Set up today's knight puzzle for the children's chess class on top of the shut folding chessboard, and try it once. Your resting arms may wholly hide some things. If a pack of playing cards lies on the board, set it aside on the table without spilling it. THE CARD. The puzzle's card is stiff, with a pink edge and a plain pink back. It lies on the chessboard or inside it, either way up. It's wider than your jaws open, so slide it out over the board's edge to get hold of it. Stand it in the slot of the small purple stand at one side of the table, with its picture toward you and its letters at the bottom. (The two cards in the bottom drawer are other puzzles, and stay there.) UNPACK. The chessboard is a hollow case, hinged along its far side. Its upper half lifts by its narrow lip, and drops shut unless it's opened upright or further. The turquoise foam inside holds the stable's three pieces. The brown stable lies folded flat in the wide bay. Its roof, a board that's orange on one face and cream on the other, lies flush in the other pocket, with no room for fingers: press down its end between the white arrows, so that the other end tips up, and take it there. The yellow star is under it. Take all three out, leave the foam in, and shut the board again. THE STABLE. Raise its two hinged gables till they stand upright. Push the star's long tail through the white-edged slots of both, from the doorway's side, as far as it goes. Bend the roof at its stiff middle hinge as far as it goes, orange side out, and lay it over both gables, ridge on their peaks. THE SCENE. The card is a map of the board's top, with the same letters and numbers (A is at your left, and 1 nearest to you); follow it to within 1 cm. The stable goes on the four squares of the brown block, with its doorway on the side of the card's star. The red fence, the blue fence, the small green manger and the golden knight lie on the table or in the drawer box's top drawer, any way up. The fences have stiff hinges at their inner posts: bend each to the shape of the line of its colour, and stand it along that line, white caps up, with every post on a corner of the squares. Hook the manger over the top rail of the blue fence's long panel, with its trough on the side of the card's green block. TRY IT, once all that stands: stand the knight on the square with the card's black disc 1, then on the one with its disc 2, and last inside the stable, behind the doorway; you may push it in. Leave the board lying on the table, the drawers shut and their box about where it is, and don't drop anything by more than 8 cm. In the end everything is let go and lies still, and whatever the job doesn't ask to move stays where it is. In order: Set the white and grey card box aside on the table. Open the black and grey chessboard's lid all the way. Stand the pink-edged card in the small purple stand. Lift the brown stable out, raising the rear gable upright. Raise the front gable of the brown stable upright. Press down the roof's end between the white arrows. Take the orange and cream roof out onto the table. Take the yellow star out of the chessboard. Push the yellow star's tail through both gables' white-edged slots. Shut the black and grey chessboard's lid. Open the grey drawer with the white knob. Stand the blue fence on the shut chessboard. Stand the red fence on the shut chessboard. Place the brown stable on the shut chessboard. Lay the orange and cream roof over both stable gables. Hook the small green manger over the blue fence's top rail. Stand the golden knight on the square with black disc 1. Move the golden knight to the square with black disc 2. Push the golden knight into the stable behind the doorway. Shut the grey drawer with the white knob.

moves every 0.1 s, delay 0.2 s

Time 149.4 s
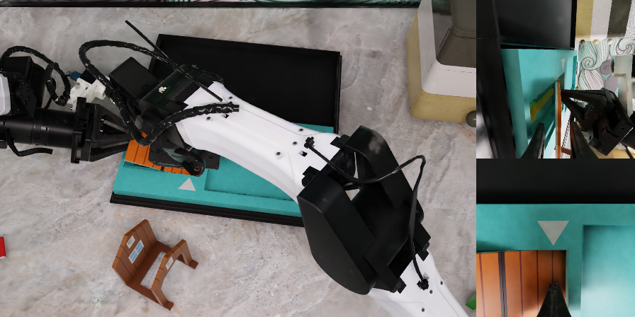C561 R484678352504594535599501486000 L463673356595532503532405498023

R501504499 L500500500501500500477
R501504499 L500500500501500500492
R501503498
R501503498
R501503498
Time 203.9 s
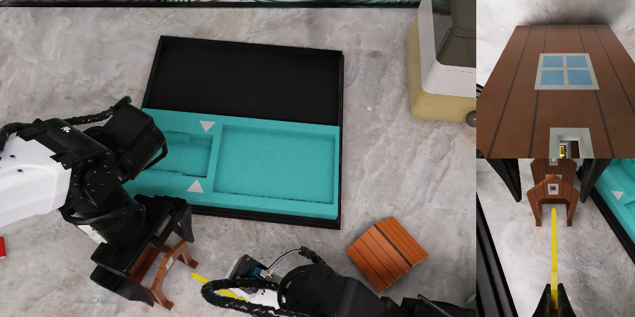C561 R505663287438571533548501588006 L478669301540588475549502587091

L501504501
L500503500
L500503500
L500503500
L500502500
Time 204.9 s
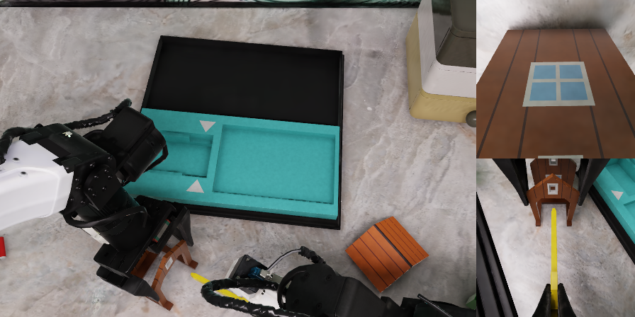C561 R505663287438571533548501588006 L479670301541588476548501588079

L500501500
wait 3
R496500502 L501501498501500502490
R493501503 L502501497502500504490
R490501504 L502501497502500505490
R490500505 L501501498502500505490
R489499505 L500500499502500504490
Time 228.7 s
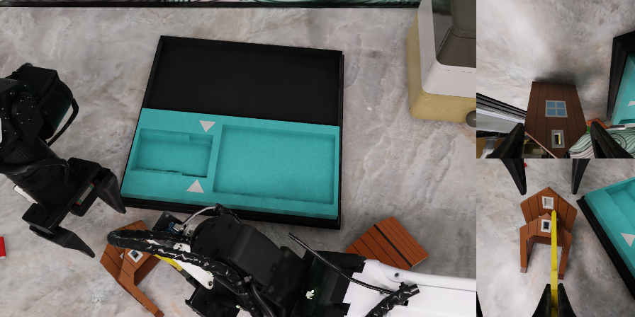C561 R483664300439571534549500587006 L456666313542588476548501588064

hold
L500501500500500500472
L500501500500500500472
L500501500500500500484
hold
hold
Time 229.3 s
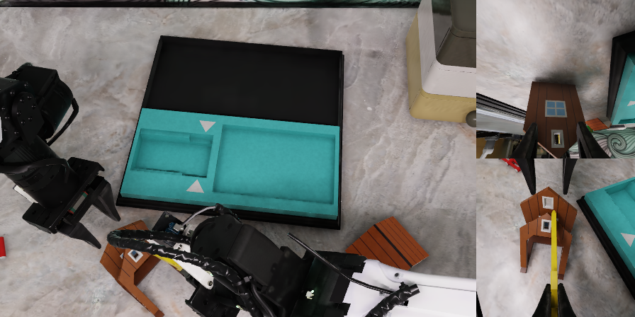C561 R483664300439571534549500587006 L456666313542588476548501588037

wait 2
L504500498
L508500495
L511501494
L513501493
L513500492
L513499492
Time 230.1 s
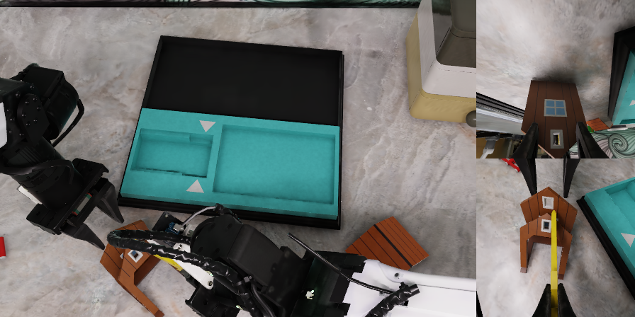C561 R483664300439571534549500587006 L458667312541588476549501587036

L511498494
L509496495
L507495496
L507495496
L507495496
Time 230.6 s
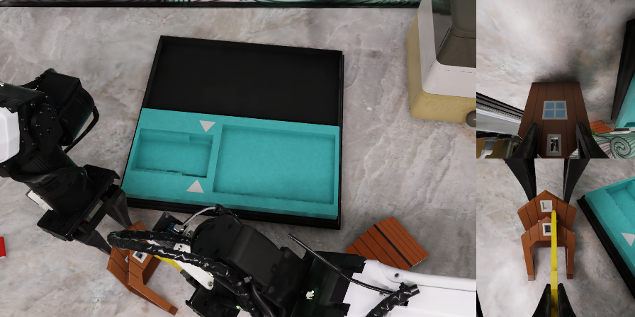C561 R483664300439571534549500587006 L460667311539589475548503587036

L507495496
L507495496501500497500
L507495496
L507496496500500497500
L506496496499500497500
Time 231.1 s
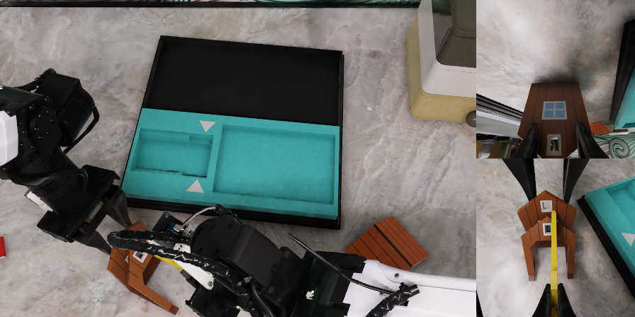C561 R483664300439571534549500587006 L460667311539589478548501588036

L506496497499501497500
L505496497498501497500
L505496497498501497500
L505497497498501497500
L505496497498501497500
L505497497498501497500
L505497497498501497500
L505496497498501497500
L505497497498501497500
L505496497498501497500
L505496497498501497500
L500497500498500497500
L496497502498500497500
L493496504498500497500
L490497505498500497500
L489498505
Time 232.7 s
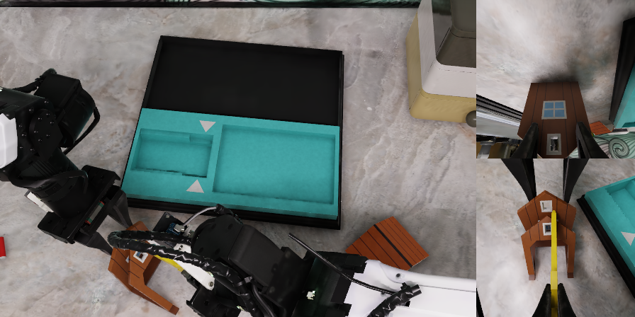C561 R483664300439572534549500587006 L460667311540589478547501588036

L489501506
R499499501499500498495 L489503506
R499499501497500495495 L489504506500500503500
R499499501497500495495 L489505506500500503500
R499499501497500495495 L489505506500500504500
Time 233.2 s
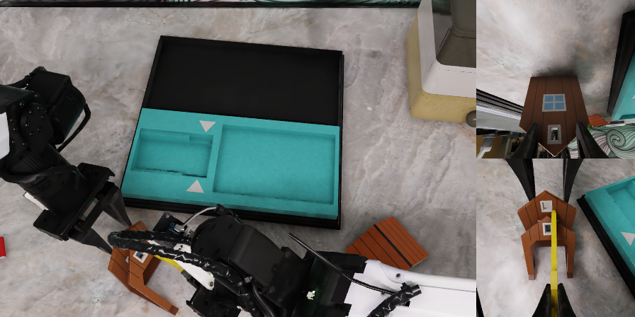C561 R483664300439572534549500587006 L460665311544587477547500588036

R500501501498500496495 L495505503500501504500
R500501500498500497495 L500505500500501504500
R500501500498500498495 L503505498501500503500
L506505497501500503500
L506505496501500503500
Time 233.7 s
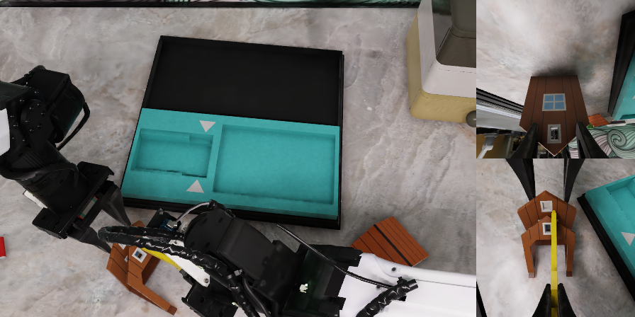C561 R483663300442574533549500587006 L460665311544587476548500588036

R500502500 L507505496
R500502500 L506504496
R499502499 L506503496
R499502499 L506503496
R499503499 L506503496
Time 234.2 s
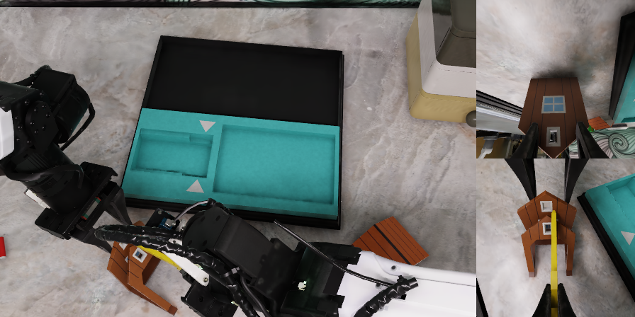C561 R483663300442575532549500587006 L460666311541588476548501588036

R499503499 L506503496
R499503499 L506503496
R499503499 L506503496
R499503499 L506503496
R499503499 L506503496
R499502500 L506503496
R500503500 L506503495
R499503499 L506503496
R499502499 L506503496
R499502499 L501503498
R499503499 L497503500
R499503499 L494503502
R499502499 L491503503
R500502499 L492503503
R501501498 L493503502
R501501498502499503495 L494503502
R502502498504499507495 L495503502
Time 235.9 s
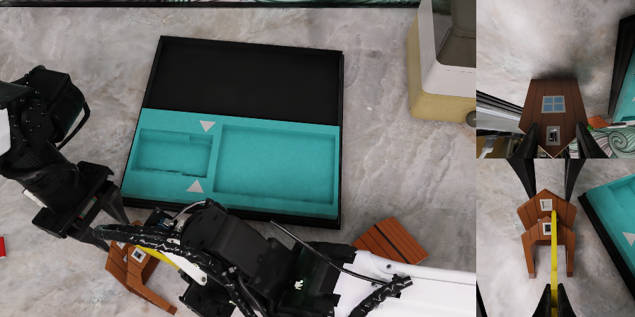C561 R482663300442575532549500587006 L459666312543587476549500587036

R502502499505500509495 L495503503501499503500
R502500500505500510495 L495503503501499503500
R502498500505500508495 L495503503501499503500
R502496500504500506495 L496503502501499503500
R502495500503500504495 L500503500501499503500
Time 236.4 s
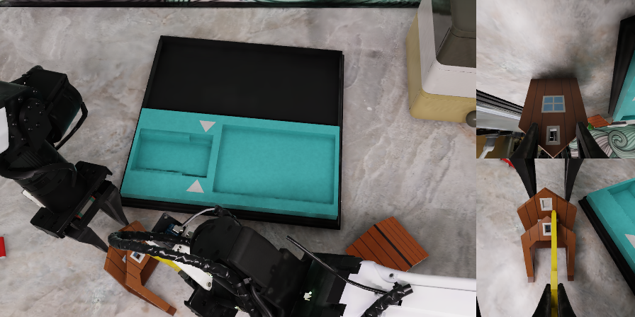C561 R482665300436569534548501587006 L459666312543587476549500587036

R502494500502500503495 L504503498
R503494501502500502495 L507503497
R503494501502500502495 L510503495
R502494501502500502495 L510502495
R500495500 L509501495
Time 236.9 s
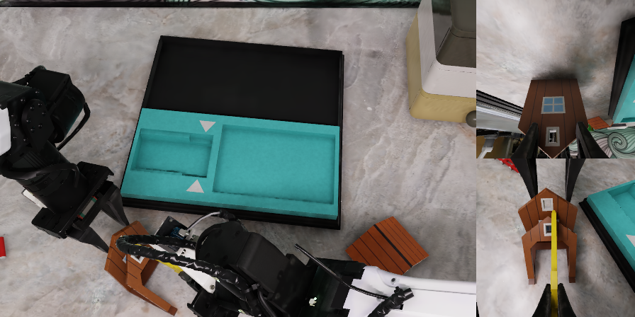C561 R483666300435568534548502588006 L460666311541588476548501588036

R499495501 L507500495
R498495502 L506500496
R498495503 L505500496
R497495502 L505500496
R497495502 L505499496
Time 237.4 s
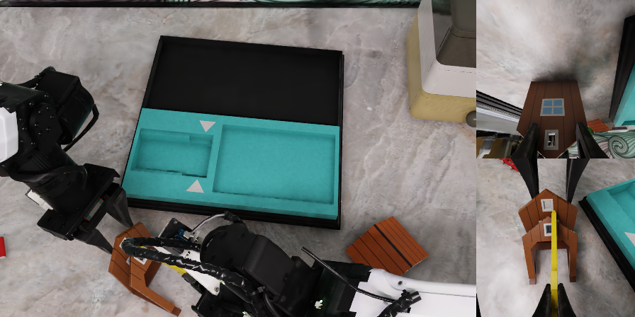C561 R484665299435567535548501588006 L461666311540588476548502588036

R498495502 L505499496
R498495502 L505499496
R497496502 L505499496
R497496502 L504499496498501498500
R497496502 L504499497498501498500
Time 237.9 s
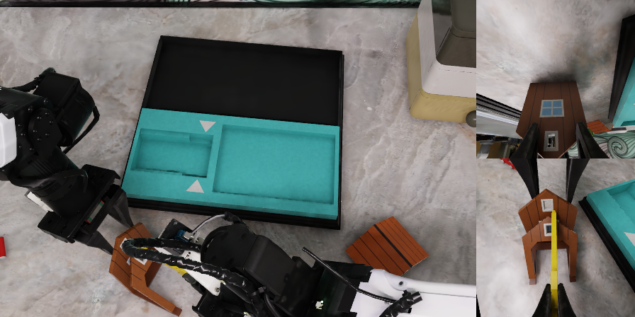C561 R484665299435567535548501588006 L461667311540589479547500588036

R497496502 L504499497498501498500
R497496502 L504499497498501498500
R497496502 L504499497498501498500
R496496501 L504499497498501498500
R496496501 L504499497498501498500
R497496501 L504499497498501498500
R497496502 L504499497498501498500
R497496502 L499499499
R497496502 L495499502
R497496501 L492499503
R496496501 L489499504
R498497501 L489499505
L490500505
R502502500498499496495 L492500505
R503503499497497494495 L492500505
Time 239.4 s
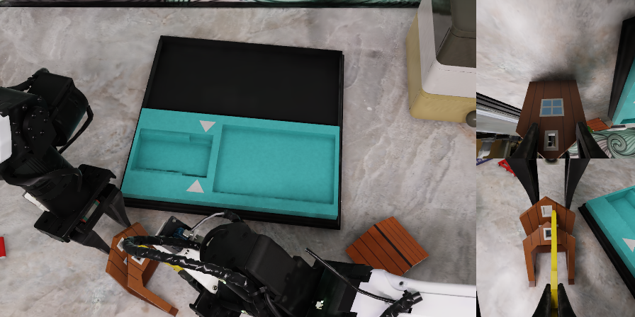C561 R482664300432565536548501588006 L460666311542588477547500588036

R503503499497496493495 L493499505
R504504499497496493495 L493499505
R504506498497497493495 L493500505
R505507497497497494495 L494500504
R505509496497497494495 L499500500
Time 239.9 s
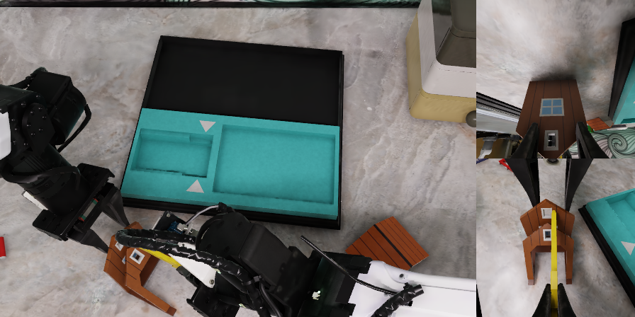C561 R482662301434567534546500589006 L459666312542588476548501588036

R507512496497498494495 L505500497
R508513495496499494495 L508501496
R507513495496499494495 L510501495
R507512495497499495495 L511501494
R505510497498499496495 L511501494
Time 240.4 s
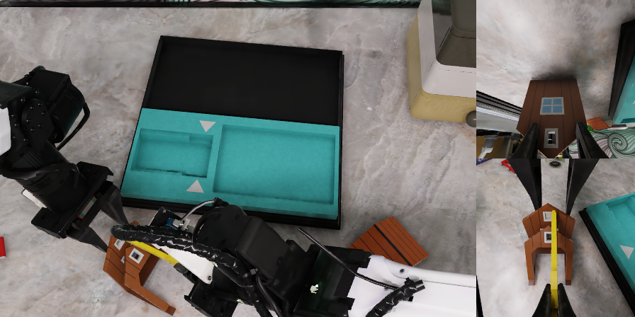C561 R482661301434568532544500590006 L459666312541588476548502588036

R503507498 L509500495
R502505499 L508500495
R501504500 L507500495
R500503500 L506500496
R500503500 L506500496
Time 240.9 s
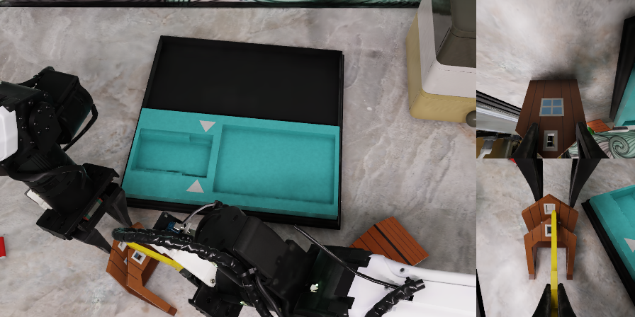C561 R483663300436571530543501590006 L460666311540588476548502588036

R500503500 L506499496
R500503500 L506499496
R500503500 L506499496
R500503500 L506499496
R500503500 L506499496
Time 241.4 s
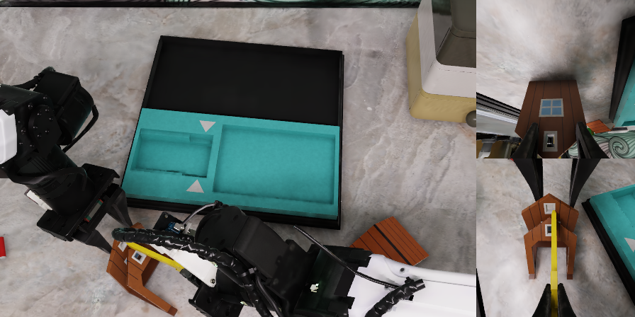C561 R483663300436571530543501590006 L460667311540589477548501588036

R500503500 L506499496
R500503500 L506499496
R500503500 L506499496
R500503500 L501499498
R500503500 L497499501
R500503500 L494499502
R500502500 L491499504
L491499503
L492500503
R500500499500504500495 L492501503
R500500498500507500495 L493502503
R500500498500509500495 L493502503
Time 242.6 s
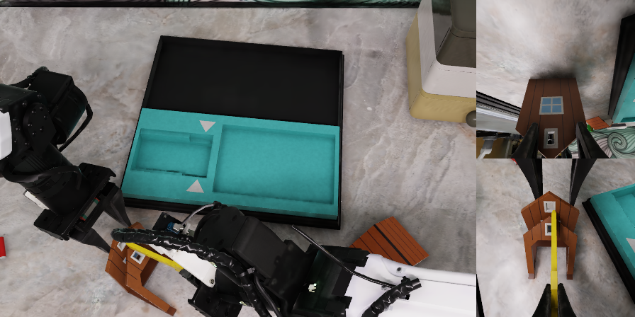C561 R483664300436571530543501590006 L460666311542588477548500588036

R500500499500510500495 L493502503
R501500500500508500495 L493502503
R502500501500507500495 L493502503
R502500502500506500495 L498502501
R502500502500505500495 L503501499
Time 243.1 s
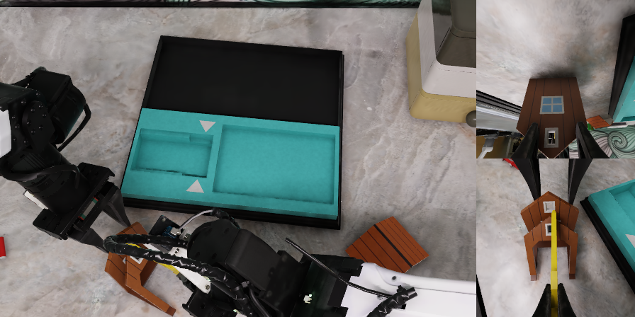C561 R482664299438571534549501587006 L459666311543587475548501588036

R502499501500503500495 L507501498
R502498501 L509502497
R502498500 L509501497
R502499500 L509501496
R501498501 L509500496
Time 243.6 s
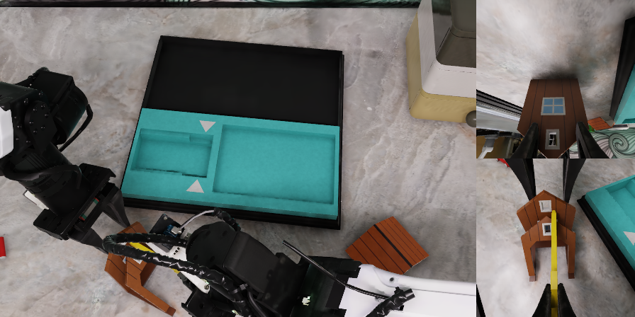C561 R482664299439571536551501586006 L460666311541588475548502587036

R501498501 L509499496
R501498501 L509499496
R501498501 L508499496
L508499496
L507498495
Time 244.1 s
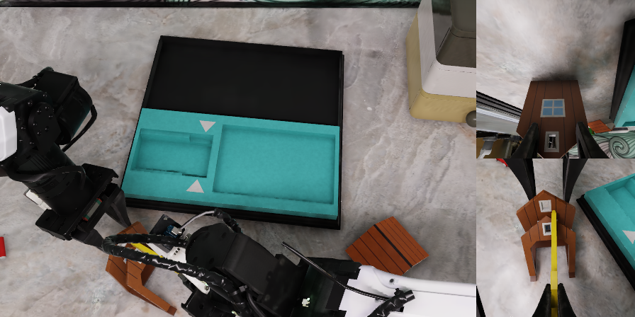C561 R483664299440571536552501585006 L460667311540589476548502588036

L506498495
R498499501 L505498496
R498499501 L505498496
R498499500 L505498496499501497500
R498499500 L505498496499501497500
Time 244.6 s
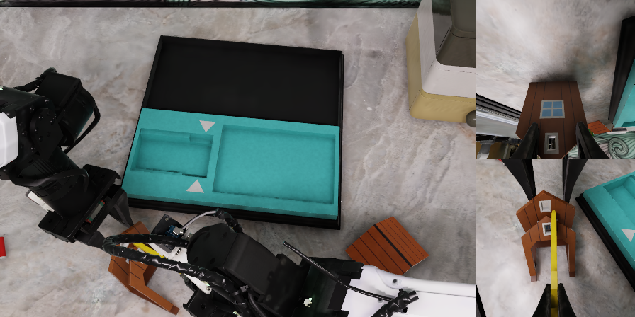C561 R483664299440572536552501585006 L461667311540589478547500588036

R498499500 L505498496499501497500
R498499500 L505498496498501497500
R498499500 L505498496498501498500
R498499500 L505498496498501498500
R498499500 L504498496498501498500
R498499501 L504498496498501498500
R501497499 L501496498498501498500
R505495497 L497495500
R510494494 L495493501498500497500
R516493493 L492492502
R522493490500498500495 L490494504499500498511
R528495488500497500495 L490495506500499499511
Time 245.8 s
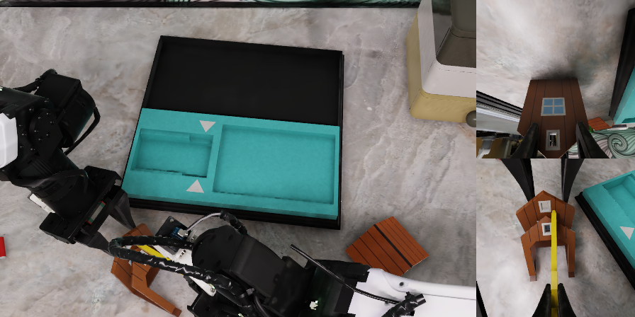C561 R485663298439571536552501585006 L462666309543587475548501588036

R532499485499496498495 L491496507501499499517
R534503484499495497495 L492497507501498499511
R534505482499494496495 L493497507500498499516
R535507481498493495495 L492498507500498499510
R535508480498493495495 L492499506500498499516
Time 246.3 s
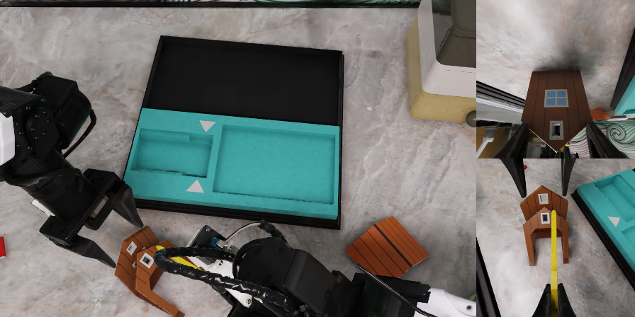C561 R495660294436568537551501586006 L464664308549583473547501588061

R535508480498493495495 L492500506500498499511
R530509482497494494495 L492501505500497499516
R525510484497495494495 L491501505499497499511
R518511488497496494495 L490503504499497500510
R515512489497496494495 L490503504500498501505
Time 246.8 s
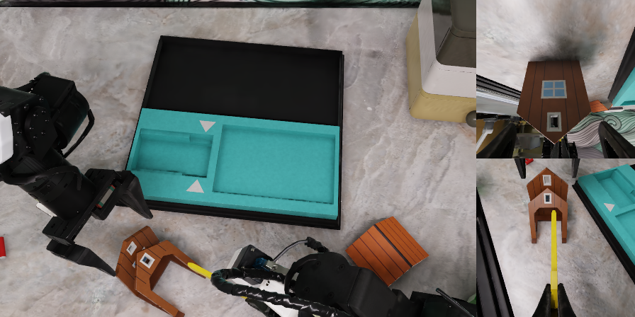C561 R505659289434567535547500588006 L466662307555579471546500589087

R511511491497497494495 L489505504
R509509493497497495495 L488505505501499503500
R508509493497497495495 L487505506501499504500
R507508494497497496495 L487506506501499504500
R507508494498498496495 L486506506501499504500
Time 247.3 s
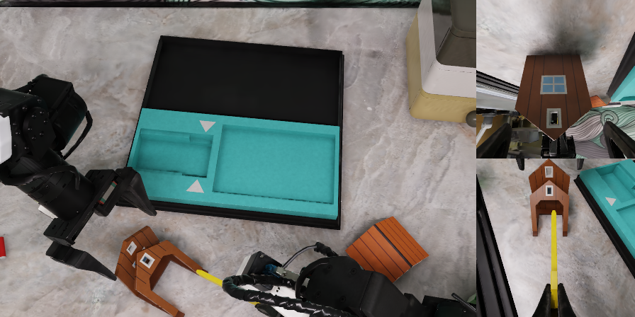C561 R507660288435568533545500589006 L467662307557576471545500589091

R506506495498498497495 L488506505501499504500
R504505496499499497495 L491506503501500504500
R502503497 L494505501500501504500
L497504500
L498502500
